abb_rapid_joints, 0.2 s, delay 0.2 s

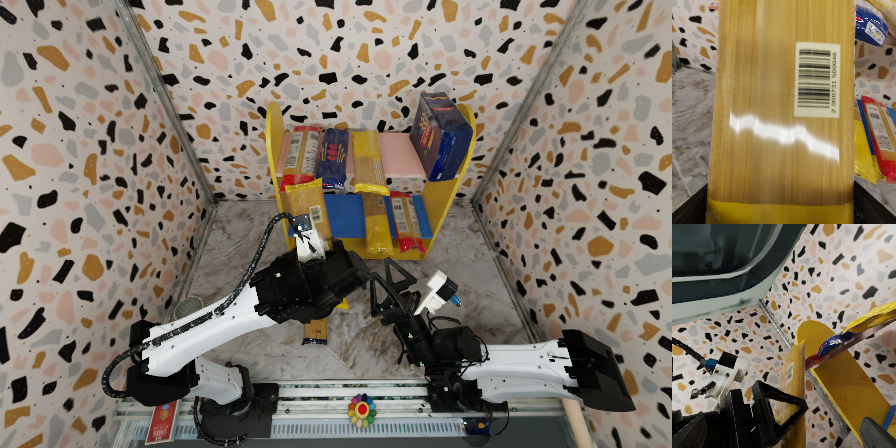R joints 77 63 27 78 37 13, 162 -44 394, 72 44 53, 70 -45 -56, 94. L joints -69 79 95 -70 -61 -64, 240 96 371, 92 6 -39, 15 -97 21, 80. Camera -126 59 880, 65 -2 -76, -1 -100 1
T_ROB_R: MoveAbsJ [77.0,63.2,27.4,77.9,37.2,13.1], vmax, fine, tool0;
T_ROB_R: g_MoveTo 94.2;
T_ROB_L: MoveAbsJ [-68.8,79.4,94.9,-69.9,-61.3,-63.9], vmax, fine, tool0;
T_ROB_L: g_MoveTo 80.4;

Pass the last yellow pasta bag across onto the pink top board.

T_ROB_R: g_MoveTo 95.0;
T_ROB_L: MoveAbsJ [-71.9,84.8,107.3,-60.5,-62.6,-65.1], vmax, fine, tool0;
T_ROB_L: g_MoveTo 39.7;
